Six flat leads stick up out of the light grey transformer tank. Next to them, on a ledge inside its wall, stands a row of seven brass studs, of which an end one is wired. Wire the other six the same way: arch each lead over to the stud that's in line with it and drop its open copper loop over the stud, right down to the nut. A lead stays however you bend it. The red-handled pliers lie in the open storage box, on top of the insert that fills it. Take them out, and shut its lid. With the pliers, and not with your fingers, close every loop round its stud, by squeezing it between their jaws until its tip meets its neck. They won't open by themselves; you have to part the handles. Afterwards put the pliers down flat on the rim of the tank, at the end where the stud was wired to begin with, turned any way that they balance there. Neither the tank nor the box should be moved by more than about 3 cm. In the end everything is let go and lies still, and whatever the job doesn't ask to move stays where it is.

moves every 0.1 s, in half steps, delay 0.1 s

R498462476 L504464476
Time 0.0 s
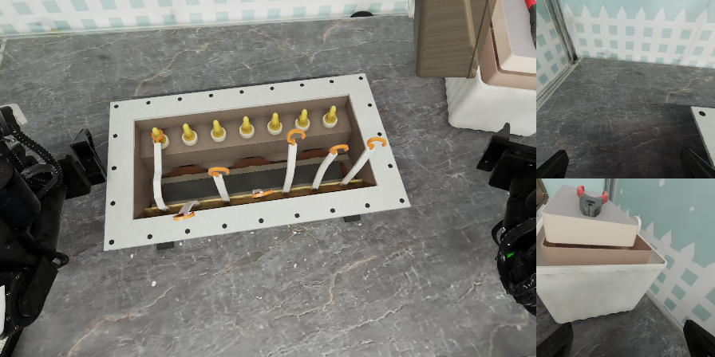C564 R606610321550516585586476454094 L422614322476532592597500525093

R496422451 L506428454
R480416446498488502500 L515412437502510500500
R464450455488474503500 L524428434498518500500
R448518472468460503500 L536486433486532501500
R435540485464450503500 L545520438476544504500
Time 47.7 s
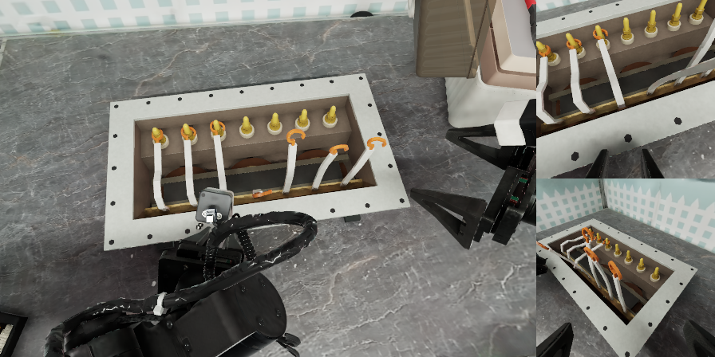C564 R550590299425536556561501580094 L488614285506554584598513484027

L577420543594496486500
L566418548578496480500
L558416549566496475500
L546422554550496474500
L532426555539496471500
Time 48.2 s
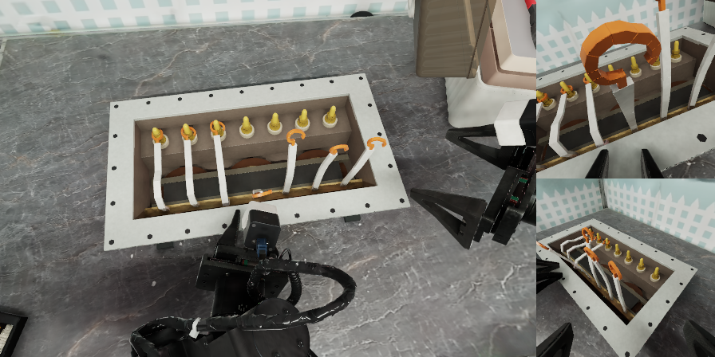C564 R550590299425536556561501580094 L497614292507527596596525486027

L518426544531496470488
L518430526524498472489
L525436510520502474494
L524442506516502475500
L522446504516502475500
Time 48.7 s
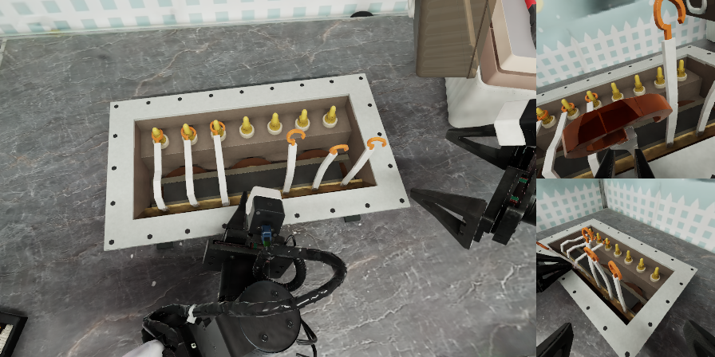C564 R550590299425536556561501580094 L497611297506520598597523490016

L522448504514502475500
L518452503514502477483
L514460503512500479483
L510466503510500481491
L508468503509500483500
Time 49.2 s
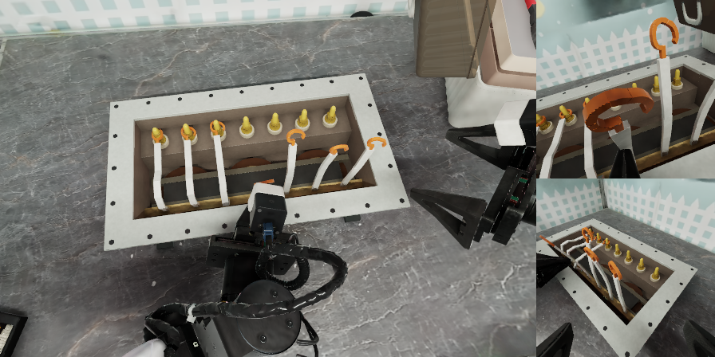C564 R550590299425536556561501580094 L499607298507516598598518490000

L502480500507498489500
L500490500504498494500
L500500500500500500500
L500500500500500500500
hold
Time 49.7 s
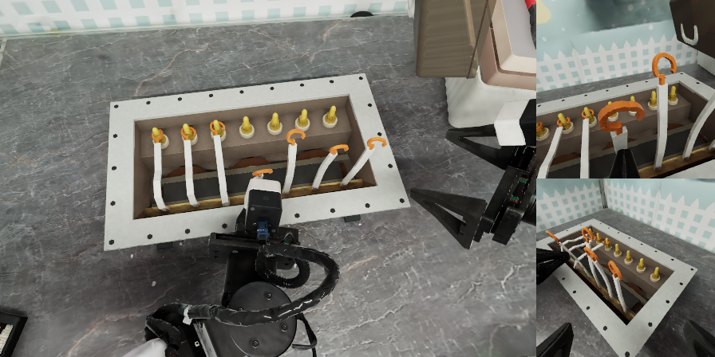C564 R550590299425536556561501580094 L499604298508512599599513491000

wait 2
L500504500
L500504500
L500504500498500502526
L500504500498500502526
L500504500498500502518
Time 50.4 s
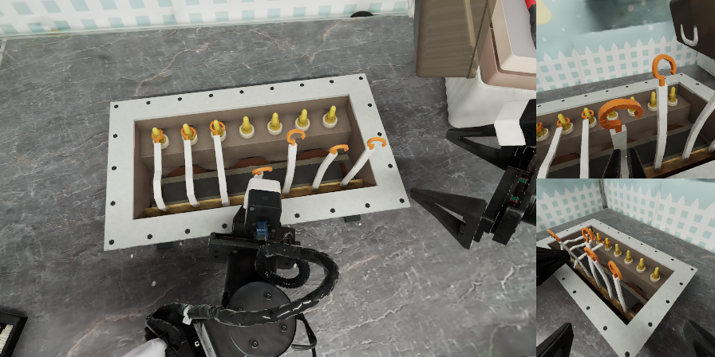C564 R550590299425536556561501580094 L500604298508512599599512491025

L500504500
hold
hold
L499500506498498498500
L499498512496496496500
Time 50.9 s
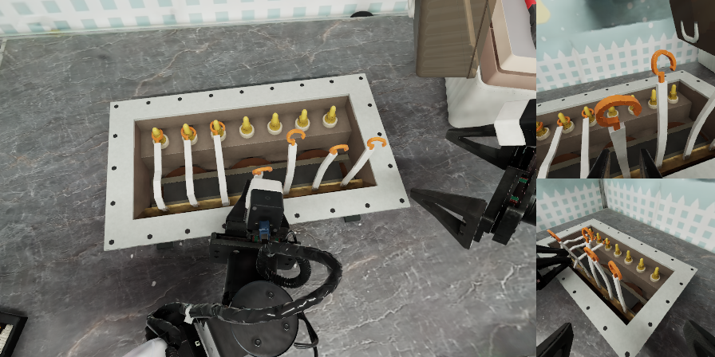C564 R550590299425536556561501580094 L500605298508513599599514491025

L499498514497494494500
L497500516497494494500
L492500519495492494500
L490502521495492494500
L493502515497494494500
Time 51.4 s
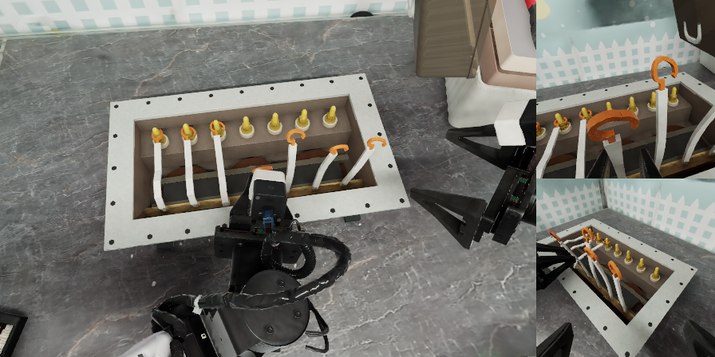C564 R550590299425536556561501580094 L500604301505515599599511493025

L493504509496496496500
L494502505
L496500506
L496498506
L496496506
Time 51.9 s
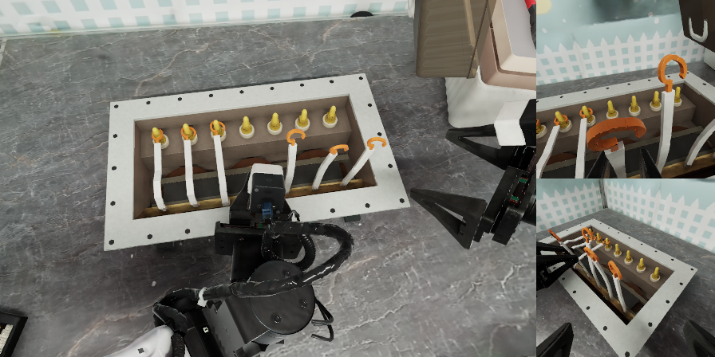C564 R550590299425536556561501580094 L500605302504517598599510494025

L496496504
L498496502
hold
hold
hold
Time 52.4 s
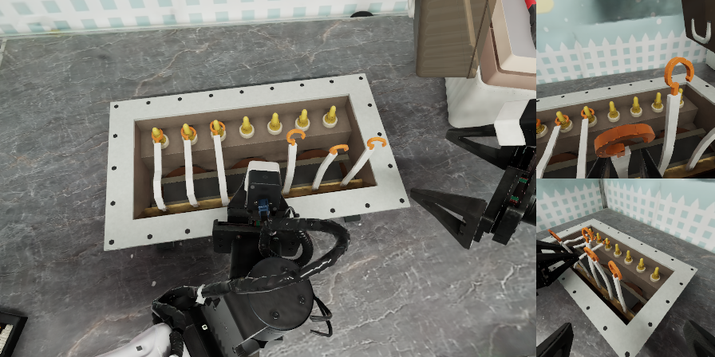C564 R550590299425536556561501580094 L499604302504517599599509495025

hold
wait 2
L498500502500490500500
L496500504498482498500
L494500505496474498500
L490506503494468499500
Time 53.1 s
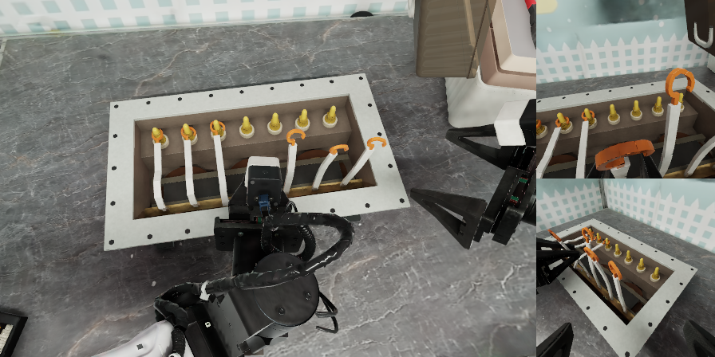C564 R550590299425536556561501580094 L500602304499516599600505500025

L488518499494476503500
L486526495493482507500
L489534491495490512494
L495530492495494510494
L499524492497496508500
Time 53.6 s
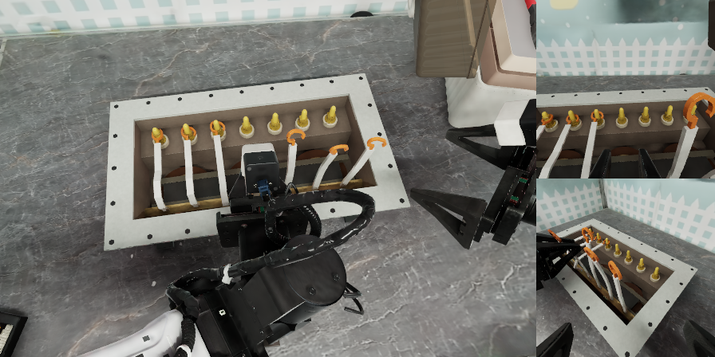C564 R550590299425536556561501580094 L498601305490518598599503510020

L501522492497498508500
L501518494499498508500
L500510498
L498504500500498502480
L500498500500500500480
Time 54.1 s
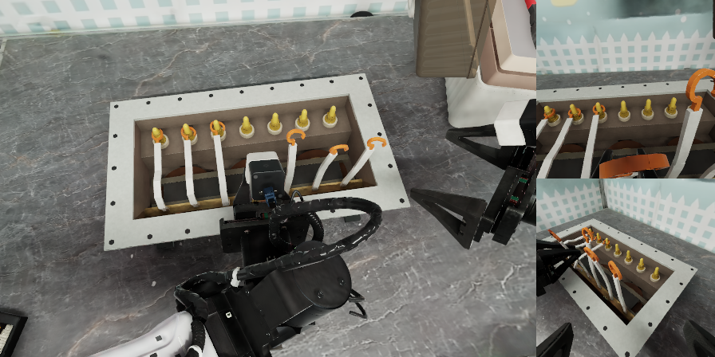C564 R550590299425536556561501580094 L498604304488519597599506511010

L500496500500500500491
L500496500500500500491
L500496500500500500491
L500496500
hold
L499492508490502497491
L499488516478504494491
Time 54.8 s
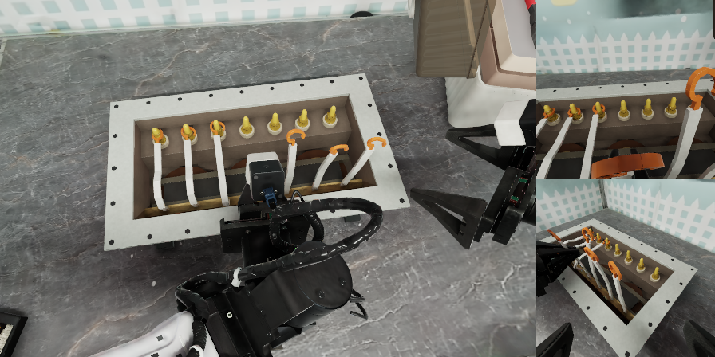C564 R550590299425536556561501580094 L498604304488520597599507511010

L498492520466510493491
L498496522459512491491
L496500520457512488491
L495502516455512488491
L495506512453512488491
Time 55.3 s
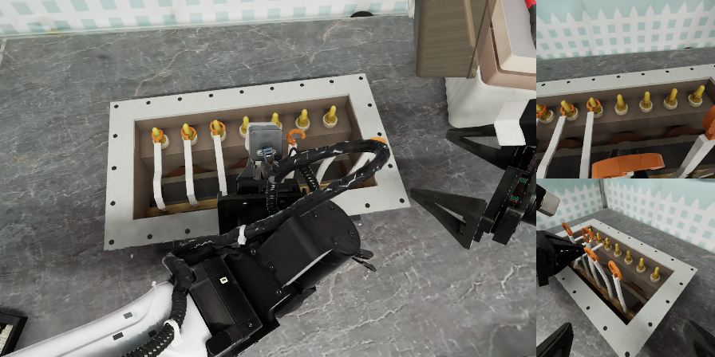C564 R550590299425536556561501580094 L498605308493542591600508505010

L495512508451514488491
L496506502467510491491
L496500498481506492491
L499498492490504495514
L499498494492504495513
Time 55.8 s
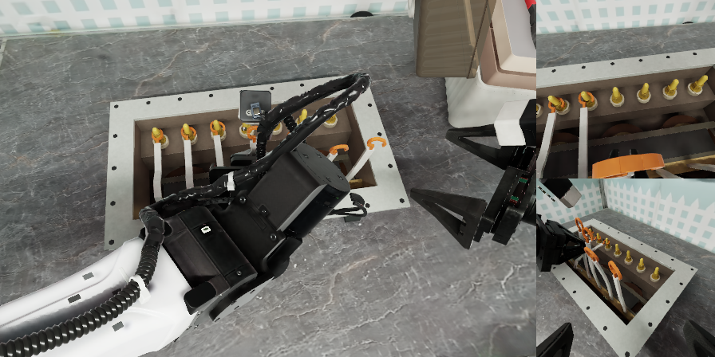C564 R550590299425536556561501580094 L498606310498557582600504500010

L498498496494502496511
L500492498497502494500
L500490500499502494500
L502488502499502492500
L502486504519502492500
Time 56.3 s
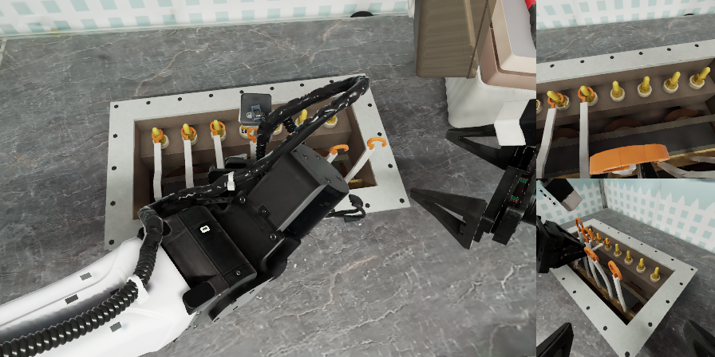C564 R550590299425536556561501580094 L498606309498559580600505499021

L500490504539504493500
L500496504555506495500
L501492506562506497500
L509476511571506496500
L509468515573504494500
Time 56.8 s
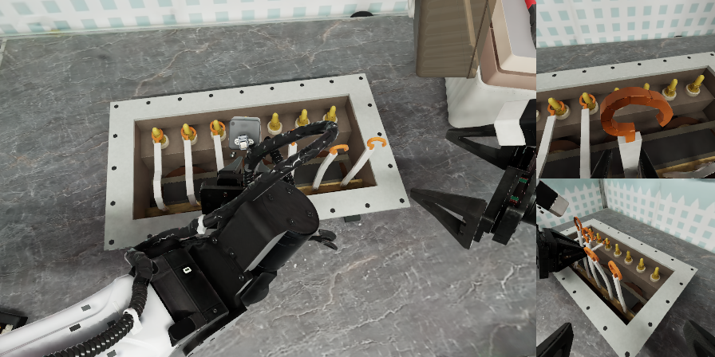C564 R550590299425536556561501580094 L496607309504538593600503495021

L507472511555502495500
L506470504537500493500
L506464501525500492500
L502480496514498495500
L501502492508500501500
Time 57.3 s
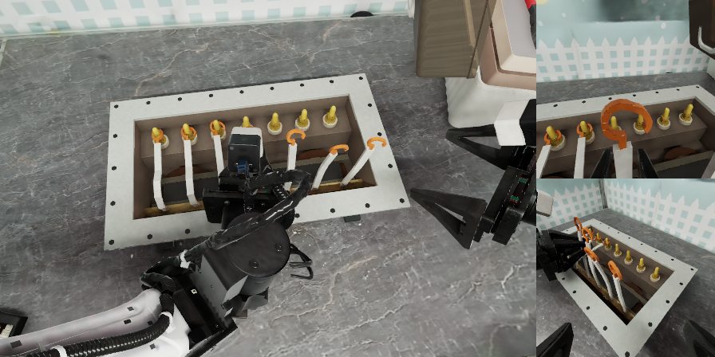C564 R550590299425536556561501580094 L497603312506515599600500494021

L501512492
L499518492
L498516496
L498508498
hold
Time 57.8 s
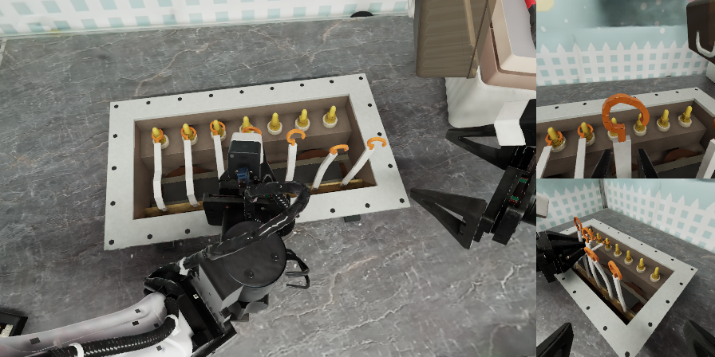C564 R550590299425536556561501580094 L497603311505513599600501494021

hold
L500504498
L500504500
L500504500
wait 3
L500502500498500500478
L500502500498500500478
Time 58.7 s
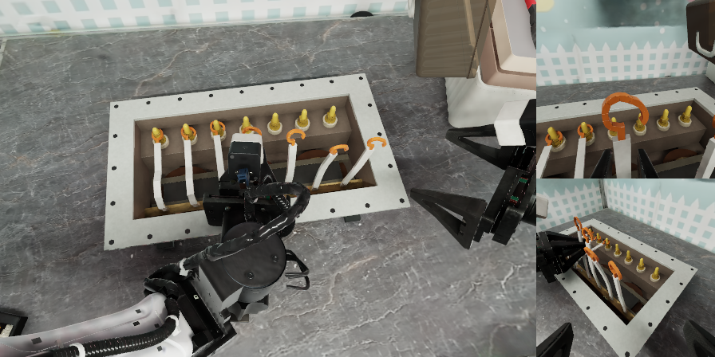C564 R550590299425536556561501580094 L497604311506513599600501494010

L498502500498498500491
L498502500498498502491
L498502500498500502491
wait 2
L498508506484500501491
L495516514470500499491
L495528514454502500491
L493540515446504499491
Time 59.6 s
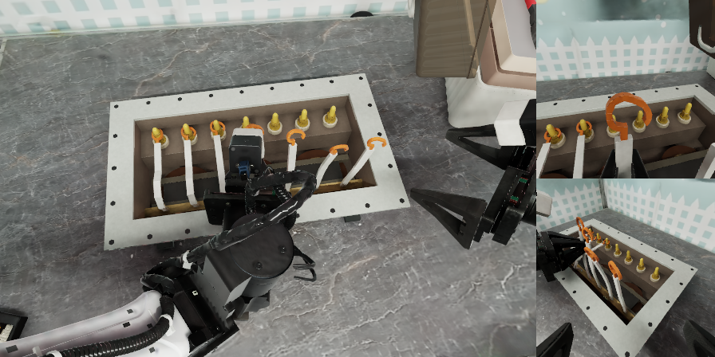C564 R550590299425536556561501580094 L497604312506523597600500494010

L491554509438504501491
L488566501434504502491
L487570493432504502491
L487574485430504502491
L486576481430502500491
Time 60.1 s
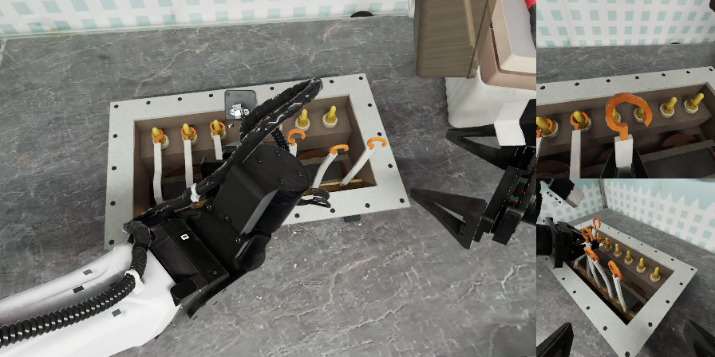C564 R550590299425536556561501580094 L497607317507551586600495495010

L486576479430502500491
L488578479430502500491
L488578475428502500491
L486578475430500498491
L486576471430500498491
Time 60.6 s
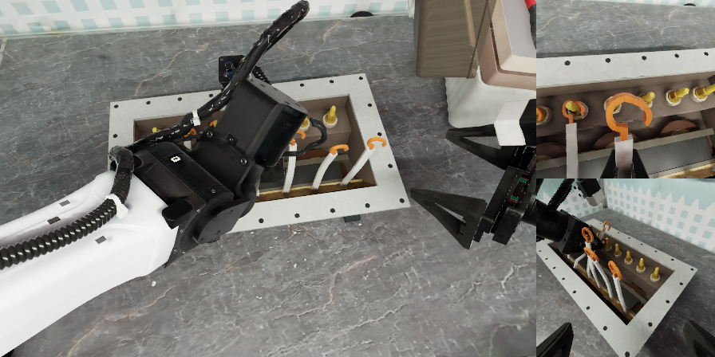C564 R550590299425536556561501580094 L496610320509575566599489499010

L489576467430500498491
L489574463428500498491
L489574459428500498491
L490572455428498496491
L490570451428498496491
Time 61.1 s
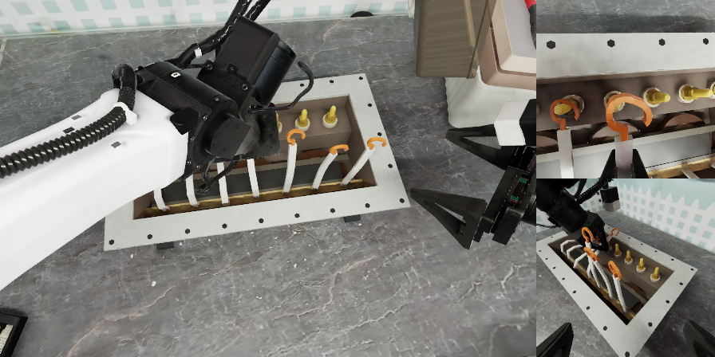C564 R550590299425536556561501580094 L495615323512590542599484505010

L492568447428498496491
L495560443440500499491
L495550441454502500491
L494530457472500500491
L496514476484500499491
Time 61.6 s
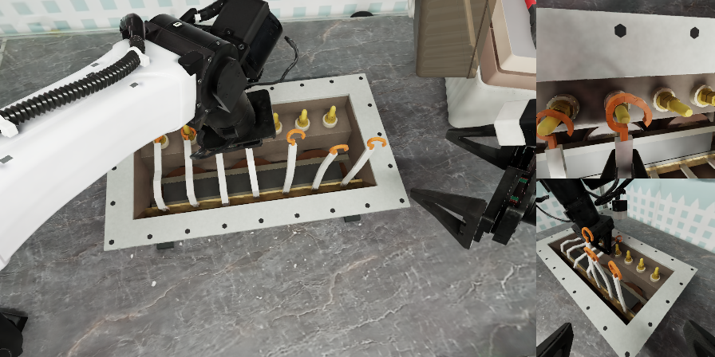C564 R550590299425536556561501580094 L495619323516596525598481510010

L496514480486500501491
L496514480486500501491
L498514480488500501491
L498514482488500501491
L498514482488500501491
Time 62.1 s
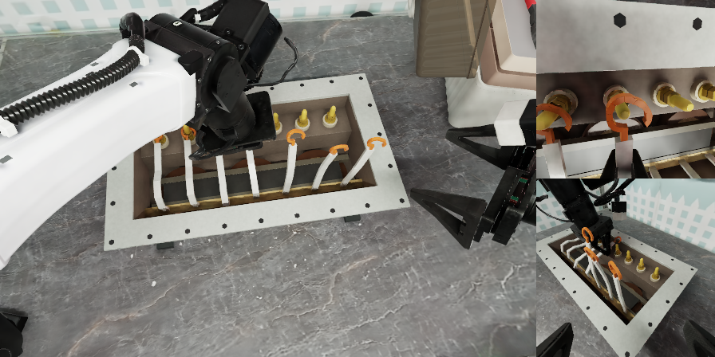C564 R550590299425536556561501580094 L495619323516596524598481510010

L498514482488500501491
L497514484490500501491
L497514486492500501491
L497514490494500501491
L497514494494500503491
